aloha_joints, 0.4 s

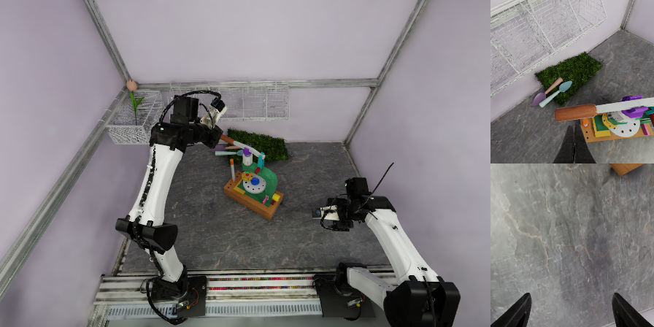R joints -1 61 50 -60 -11 -92, 221 -283 131, 30 18 -94, 95 -2 30, 76. L joints -19 101 129 -64 16 20, 427 142 401, 66 -47 -59, -64 -76 -11, 0. Camera -113 59 888, 63 -1 -78, -2 -100 0
[-0.339, 1.759, 2.245, -1.125, 0.276, 0.351, 0.00, -0.020, 1.069, 0.865, -1.055, -0.195, -1.598, 0.83]

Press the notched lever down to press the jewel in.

[-0.367, 1.884, 2.392, -1.207, 0.175, 0.315, 0.00, -0.020, 1.069, 0.865, -1.055, -0.195, -1.598, 0.83]
